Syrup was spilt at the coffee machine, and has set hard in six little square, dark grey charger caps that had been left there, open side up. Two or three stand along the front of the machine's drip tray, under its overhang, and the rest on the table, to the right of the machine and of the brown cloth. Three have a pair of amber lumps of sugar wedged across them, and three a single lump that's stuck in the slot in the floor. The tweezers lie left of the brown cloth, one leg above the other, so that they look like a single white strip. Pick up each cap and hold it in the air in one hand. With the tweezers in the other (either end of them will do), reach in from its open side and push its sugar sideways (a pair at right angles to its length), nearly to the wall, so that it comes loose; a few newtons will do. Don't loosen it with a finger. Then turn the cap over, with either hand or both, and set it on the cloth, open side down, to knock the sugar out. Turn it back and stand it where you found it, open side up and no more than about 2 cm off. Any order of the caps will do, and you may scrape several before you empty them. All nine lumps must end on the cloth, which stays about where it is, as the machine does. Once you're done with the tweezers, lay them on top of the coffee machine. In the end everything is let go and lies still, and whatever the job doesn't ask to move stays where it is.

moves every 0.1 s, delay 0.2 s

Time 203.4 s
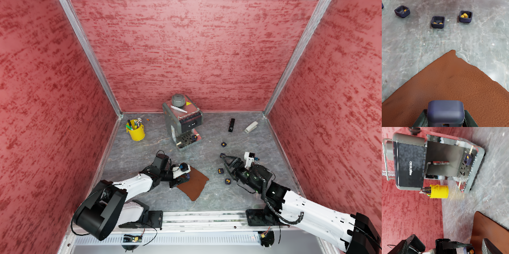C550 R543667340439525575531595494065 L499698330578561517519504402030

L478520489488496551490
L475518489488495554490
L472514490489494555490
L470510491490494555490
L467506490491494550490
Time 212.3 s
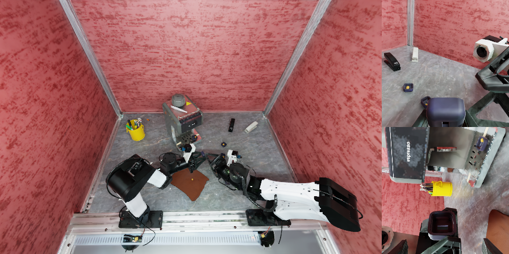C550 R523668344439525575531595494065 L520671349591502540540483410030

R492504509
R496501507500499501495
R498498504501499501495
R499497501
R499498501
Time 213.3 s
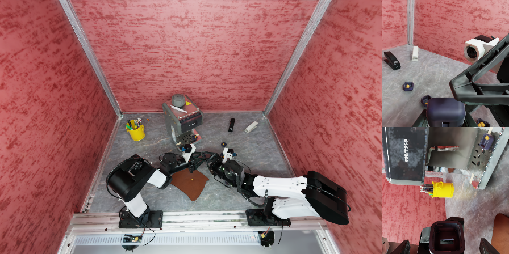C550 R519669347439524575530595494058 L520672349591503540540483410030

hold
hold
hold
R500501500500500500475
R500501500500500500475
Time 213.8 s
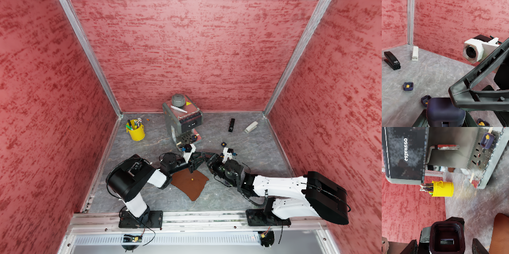C550 R519669347438524575530595494047 L520672349591503540540483410030

R500499500500500501486
R499498499500500501488
R499498499500500501488
R499498500500500501488
R499498500 L500500500499501500525
R499498500 L500500500499501500525
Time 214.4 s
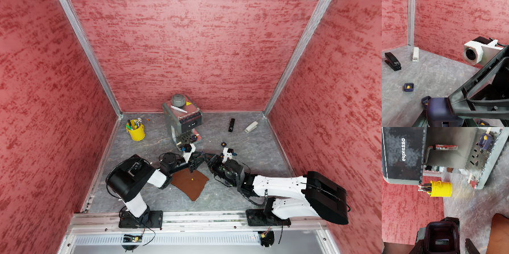C550 R519669348438525575532595494034 L520672349591503541541483410030

R505496506501503502492 L501501499499501500517
R511496512501505502492 L502500498
R513498518503506499492 L495498496
R515501523504506496490 L488496494
R503509523511501486490 L469492491
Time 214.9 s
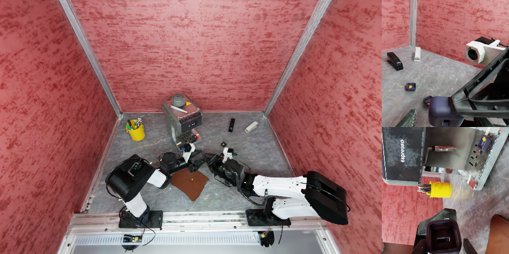C550 R520669349440525576532595493030 L519672349591503542541483411053

R492517522516495476490 L453487489
R482524522521489467490 L450485490
R478524523526486462490 L457488487
R476521524529484459490 L472496488498504501500
R475521524531482458490 L481503490496504501500
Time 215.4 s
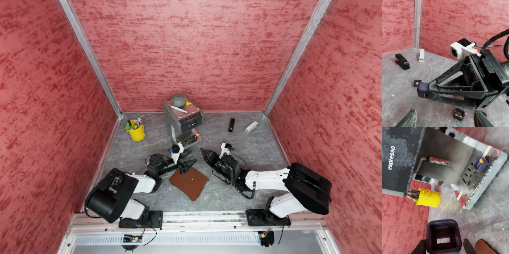C550 R520675357444526578547588504030 L507667346590501543543484411053

R476521525531482457490 L491506494496503501500
R476523525531482456490 L496506496497502501500
R477525523530483457490 L498503499
R478526522528484458490 L498501501
R479527523522487466490 L498500502
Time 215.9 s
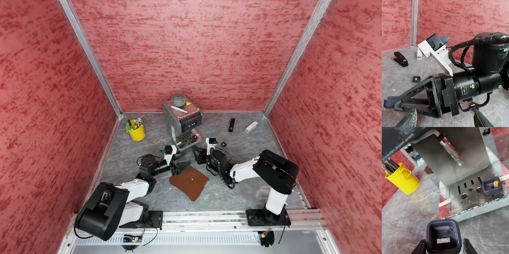C550 R509685367441527576576549542030 L499665342592502540539483410053

R480527526517490472490 L498499502
R485523521511493482490 L498499502
R491519516506496488490 L498499502
R498515507502498493490 L498500502
R501511503500499495490
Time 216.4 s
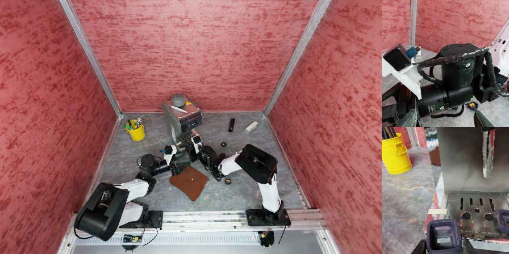C550 R498693378439527575578504562030 L499666342592503539539483409053

R503511501499499496490
R504511501498500497490
R504511501498500497490
R504511501498500497490
R503511500498500497490
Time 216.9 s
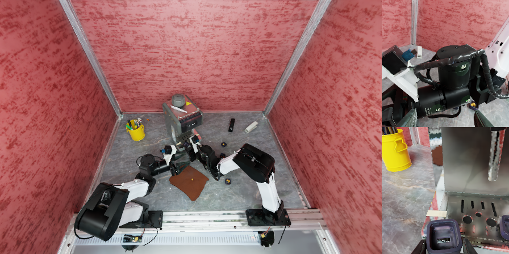C550 R497693379439526574577500564030 L499666342592503539539482410053

R502510499498500498490
R501507499
R501504499
R501503499
R501502499
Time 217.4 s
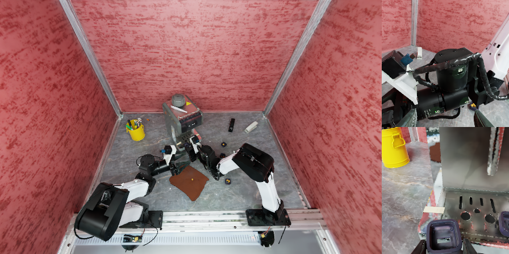C550 R498696379439528574577499564030 L499666342592502539539483410053

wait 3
R497502504
R494503509
R488504516
R485504521
R486506520
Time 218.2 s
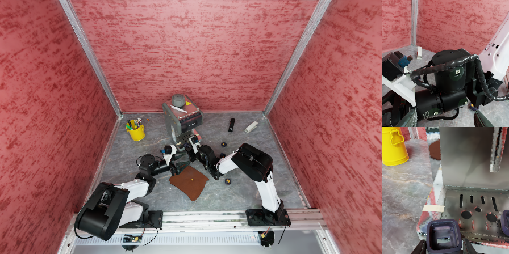C550 R497697380439529574577499564030 L499666342592502539539483410053

R488510516
R492512510
R495511506
R497505503
R498501502
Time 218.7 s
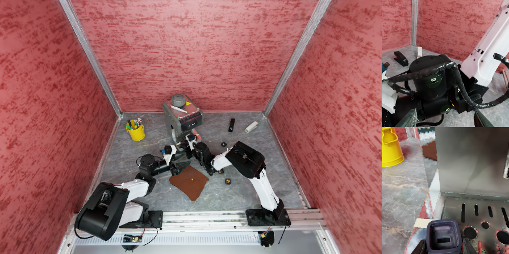C550 R493700386440529574577499563030 L499666342592502540539483410053

R498501502501500500528
R498500502501500500528
R498500501501500500519
hold
hold
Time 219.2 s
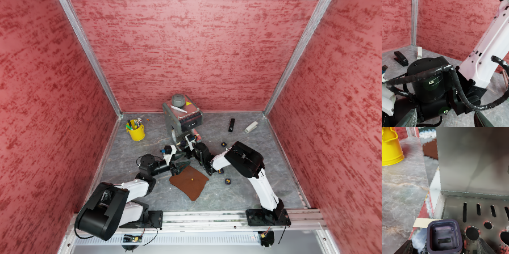C550 R492702387439529574577499564056 L499666342592502540539483410053

hold
R504496494
R509493488
R518487479
R525481471
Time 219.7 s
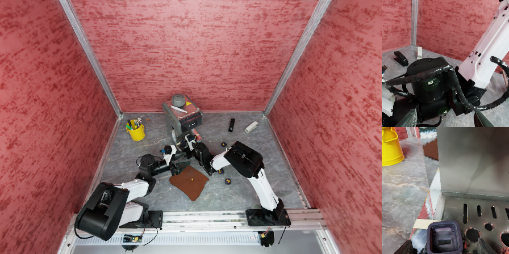C550 R492702387439529574577499564056 L499666342592502540539483410053

R531480483499507500500
R534478500501514502500
R537480516502520503500
R543486523502524503500
R540487522501522503500
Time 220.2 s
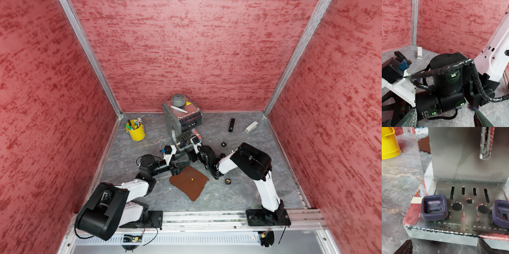C550 R501700382444531577580498560056 L499666342592502540539483410053

R532487517501518503500
R520488508501512502500
R512487503501507502500
R508487501501505503500
R506487500501504503500
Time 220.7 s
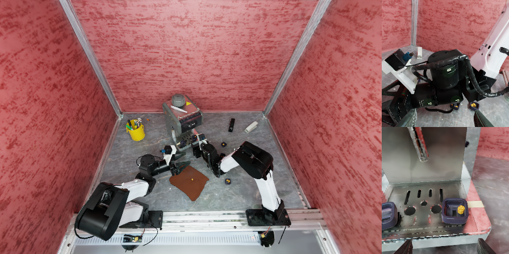C550 R511700389460531586590497543056 L499666342592502540539483410053

R505487500501503503500
R505487500501503503500
R504488500501502502500
R503491500
R502496499
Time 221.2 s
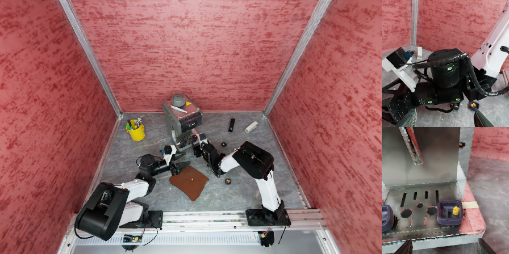C550 R512699389462530587591498541056 L499666342592502540539483410053

R502502499
R501503499
hold
hold
hold
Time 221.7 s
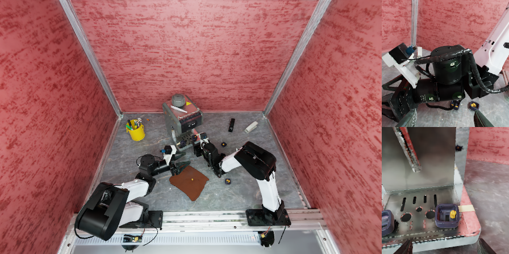C550 R513697389463529588592499539056 L499666342592502540539483410053

hold
R499504506500502500500
R499507512499504499500
R496510518500504500500
R492514523500503500500
R492521521
R492522518
R494519515
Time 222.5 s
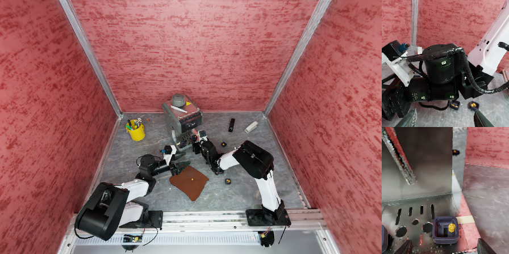C550 R511696394465528590593499536056 L499666342592502540539483410053

R495517513
R496515509
R497514505
R496513502
R496512502
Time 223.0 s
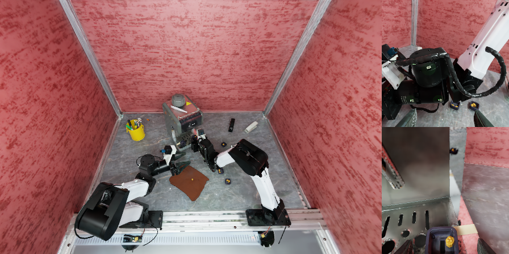C550 R510699398467528590594499535056 L499666342592502540539483410053

R496513502
R496512502
R497511501
R498507500
R498503500
R500504500
